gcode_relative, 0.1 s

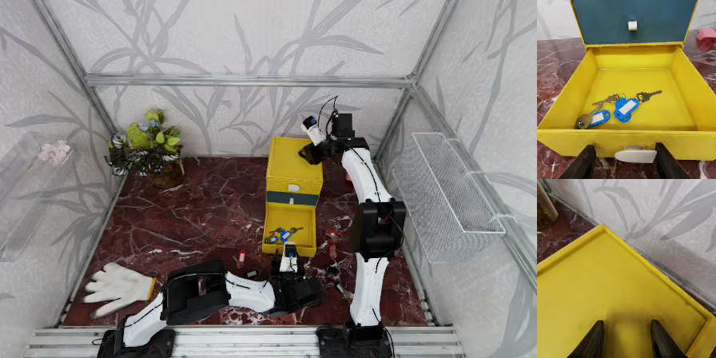R 561 -196 233, 58 50 -64, 65 -76 -1, 44. L 254 -123 55, 95 -3 -31, -4 -100 -3, 56. Camera -108 -49 898, 63 -1 -78, 0 -100 1

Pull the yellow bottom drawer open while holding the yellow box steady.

T1 G91 G1 X0.3 Y0.7 Z0.0 A0.0 B0.0 C0.0 S45.9
T2 G91 G1 X2.3 Y-0.8 Z12.2 A0.1 B3.4 C0.2 S55.4
